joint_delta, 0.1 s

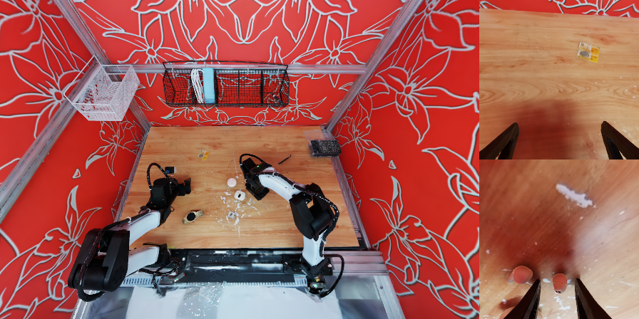R joints 36 116 81 -55 0 80, 297 -90 14, -1 0 -100, -70 -71 1, 38. L joints -1 78 19 25 -1 -5, 340 291 56, 83 -3 -55, 1 -100 7, 95. Camera -3 -15 850, 51 1 -86, 4 -100 1

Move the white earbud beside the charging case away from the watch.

R495499494506502498500
